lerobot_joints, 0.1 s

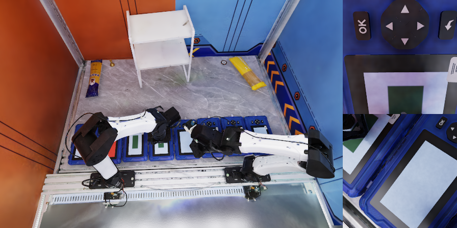R joints 68 64 37 -33 6 32, 119 -58 97, 29 42 -86, 60 -78 -18, 0. L joints -53 94 55 -48 -3 -53, 176 87 41, 8 0 -100, 1 -100 0, 26. Camera -179 48 912, 50 -2 -87, -4 -100 0
{"right_j1.pos": 68.2, "right_j2.pos": 64.3, "right_j3.pos": 37.2, "right_j4.pos": -32.9, "right_j5.pos": 6.0, "right_j6.pos": 31.6, "right_grip.pos": 0, "left_j1.pos": -53.5, "left_j2.pos": 93.7, "left_j3.pos": 55.0, "left_j4.pos": -47.6, "left_j5.pos": -2.8, "left_j6.pos": -53.0, "left_grip.pos": 27}

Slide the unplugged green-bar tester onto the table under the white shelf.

{"right_j1.pos": 72.5, "right_j2.pos": 69.1, "right_j3.pos": 40.7, "right_j4.pos": -33.7, "right_j5.pos": 12.2, "right_j6.pos": 41.5, "right_grip.pos": 16, "left_j1.pos": -53.6, "left_j2.pos": 92.3, "left_j3.pos": 58.1, "left_j4.pos": -52.0, "left_j5.pos": -3.8, "left_j6.pos": -53.2, "left_grip.pos": 27}
